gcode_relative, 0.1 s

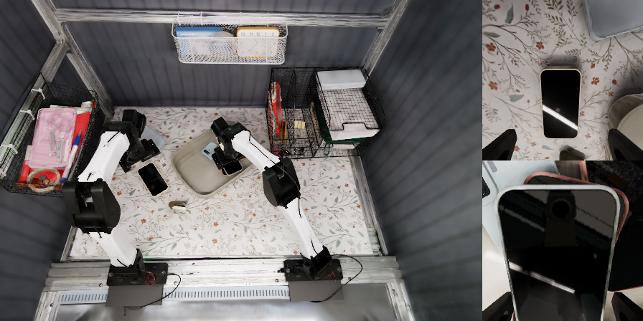R 432 -17 39, 15 4 -99, 46 -89 3, 89. L 382 315 133, 15 10 -98, 58 -82 0, 88. Camera -117 -31 992, 50 -3 -87, -3 -100 2

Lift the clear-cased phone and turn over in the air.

T2 G91 G1 X-0.2 Y-0.1 Z-0.4 A0.0 B0.0 C0.0 S88.4
